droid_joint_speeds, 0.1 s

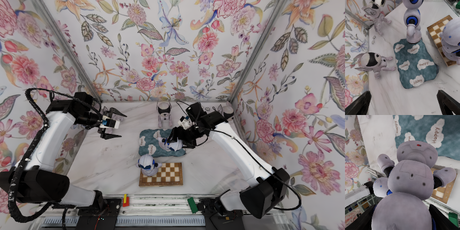R joints 27 87 85 -70 -36 33, 235 -71 237, -3 64 -76, -1 -76 -64, 78. L joints 3 90 95 -83 50 112, 302 190 289, 18 -76 -62, -85 20 -48, 96. Camera -52 -59 796, 64 0 -77, 0 -100 0

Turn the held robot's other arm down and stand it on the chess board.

[0.22, -0.09, 0.12, -0.63, 0.18, 0.19, 0.62, -0.01, -0.01, -0.02, 0.01, -0.02, 0.00, 0.00]
